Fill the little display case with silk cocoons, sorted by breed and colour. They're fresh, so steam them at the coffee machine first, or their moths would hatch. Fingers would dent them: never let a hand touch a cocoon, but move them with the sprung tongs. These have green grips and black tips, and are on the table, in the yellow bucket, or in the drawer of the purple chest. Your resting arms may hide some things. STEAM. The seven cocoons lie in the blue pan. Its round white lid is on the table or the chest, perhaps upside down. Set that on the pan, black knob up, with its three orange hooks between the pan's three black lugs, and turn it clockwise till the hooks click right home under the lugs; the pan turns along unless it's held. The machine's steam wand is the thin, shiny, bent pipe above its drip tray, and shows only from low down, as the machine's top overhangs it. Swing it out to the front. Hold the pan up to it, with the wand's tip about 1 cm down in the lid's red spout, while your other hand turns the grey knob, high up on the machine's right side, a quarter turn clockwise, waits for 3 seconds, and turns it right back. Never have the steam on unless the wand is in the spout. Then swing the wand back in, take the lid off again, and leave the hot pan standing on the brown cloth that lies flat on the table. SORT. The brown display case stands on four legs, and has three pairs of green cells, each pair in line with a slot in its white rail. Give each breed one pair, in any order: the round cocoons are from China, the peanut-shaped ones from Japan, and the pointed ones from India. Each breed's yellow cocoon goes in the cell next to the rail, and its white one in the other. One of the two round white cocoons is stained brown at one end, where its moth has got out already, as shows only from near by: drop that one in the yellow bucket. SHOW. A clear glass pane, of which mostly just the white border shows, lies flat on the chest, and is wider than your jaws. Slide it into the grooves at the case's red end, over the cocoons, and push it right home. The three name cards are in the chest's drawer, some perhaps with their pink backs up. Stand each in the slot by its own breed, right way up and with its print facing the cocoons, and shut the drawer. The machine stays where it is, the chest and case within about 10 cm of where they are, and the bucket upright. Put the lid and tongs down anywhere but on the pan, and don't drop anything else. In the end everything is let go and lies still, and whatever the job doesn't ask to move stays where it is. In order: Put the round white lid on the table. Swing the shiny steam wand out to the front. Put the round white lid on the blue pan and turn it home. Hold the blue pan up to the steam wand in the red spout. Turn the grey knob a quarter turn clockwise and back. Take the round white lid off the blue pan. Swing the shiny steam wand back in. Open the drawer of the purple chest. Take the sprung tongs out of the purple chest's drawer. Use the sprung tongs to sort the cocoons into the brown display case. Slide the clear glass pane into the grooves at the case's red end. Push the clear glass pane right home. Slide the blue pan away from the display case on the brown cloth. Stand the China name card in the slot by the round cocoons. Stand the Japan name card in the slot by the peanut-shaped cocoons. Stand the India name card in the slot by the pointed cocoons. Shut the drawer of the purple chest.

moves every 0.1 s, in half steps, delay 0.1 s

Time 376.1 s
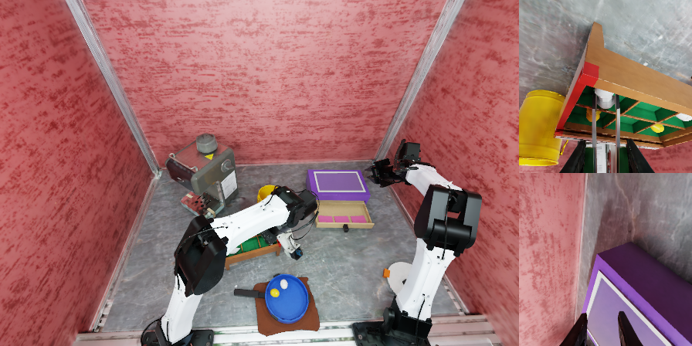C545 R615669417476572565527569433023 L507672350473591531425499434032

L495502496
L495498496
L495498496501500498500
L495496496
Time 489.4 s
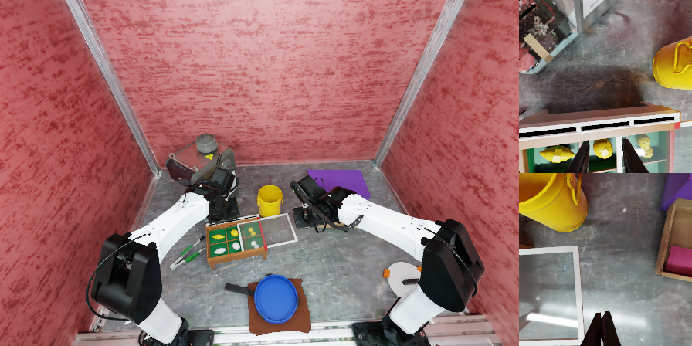C545 R538670360489590541598503519000 L474670365510592538597482517026

R501504503 L500506500
R503504499
R503506497
R503506497
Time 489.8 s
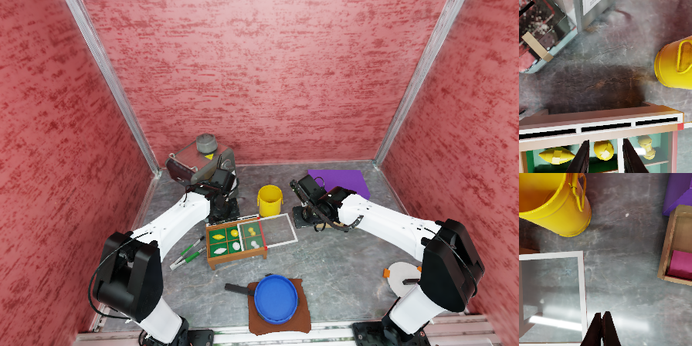C545 R537669360488590542598504519000 L474671365510592537597483516026

R503506497
R503506497
R503506497
R503506497
R503506497
R503506497 L500500500499500502474
R503506497 L500500500499500502474
R503504497 L494502499497498501491
R503502499 L487502499
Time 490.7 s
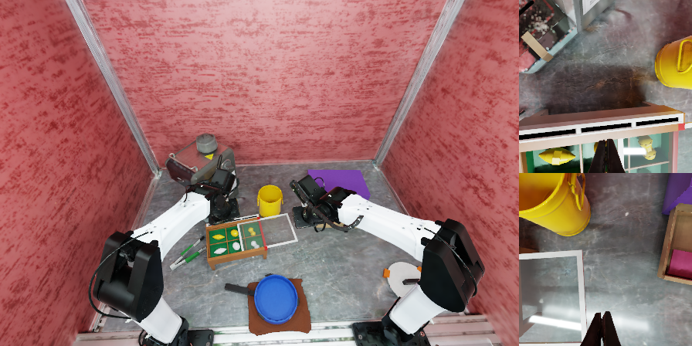C545 R537670360489590542598504519000 L474671365510592537597483516000

L483502499497494501500
L484502497497494501500
L489502495
L493502495
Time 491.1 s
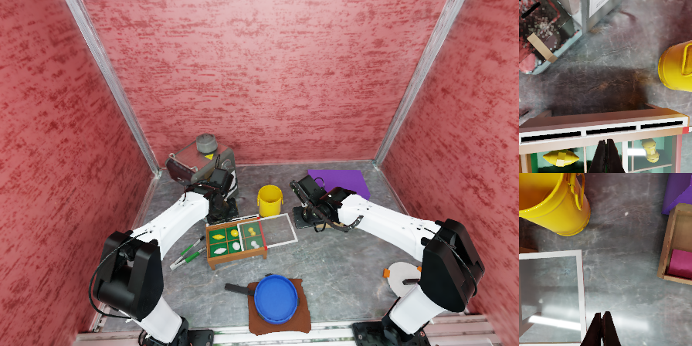C545 R537670360489590542598503519000 L473671365509592537597483518000

L493502495
L493502495
L493502495
L495502496
hold
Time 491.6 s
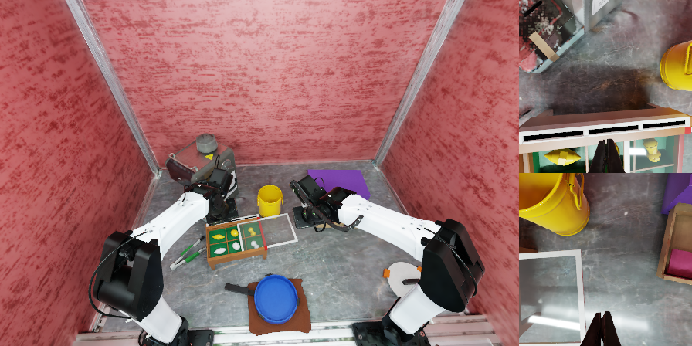C545 R538670360489590542598503519000 L472672365509593536597484518000

hold
hold
hold
R491514507503498503500 L500506504503498499500
R483528514506498507500 L501516509505498498500
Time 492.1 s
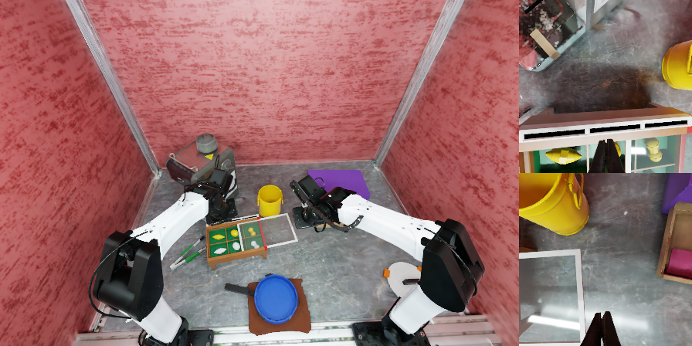C545 R538670360489590542598503519000 L472672364509593535597484519000

R480546517506498507500 L501522509505498498500
R477550518506498507500 L502520512507500499500
R478536517506498507500 L504510515508500497500
R480530511504498506500 L504508515508500497500
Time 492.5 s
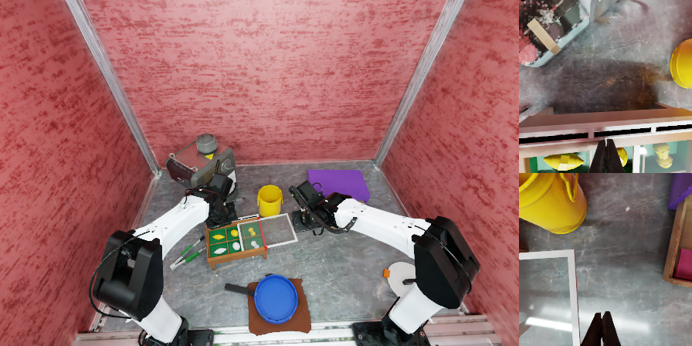C545 R537678361489590542598503519000 L472676363508593535597484520000

R482524507502498505500 L504506515507500499500
R485526504 L505506513
R488528502498498504500 L505506513
R489524500 L504508511
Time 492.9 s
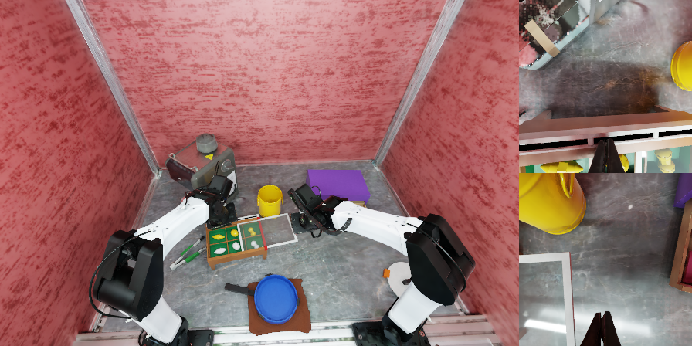C545 R537681361489590542598503519000 L472677364509593537597483520000

R487516501 L504512506
R487510501 L503518503500500500500
R486506503 L502524501
R487506501 L502526501
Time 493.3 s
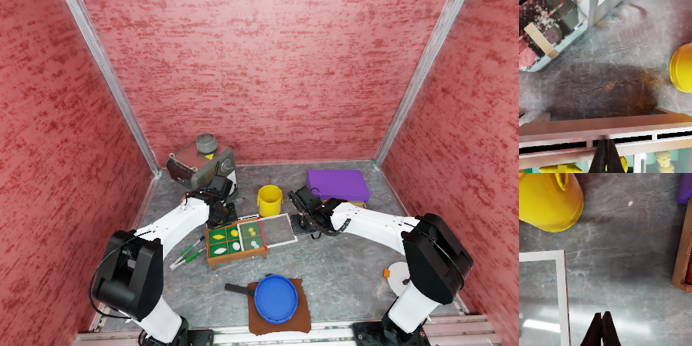C545 R537682361489590542598503519000 L472677365509592538596483520000

R487506501 L502526501
R487508499 L502526501
R491506501 L500526500
R494504499 L501526498
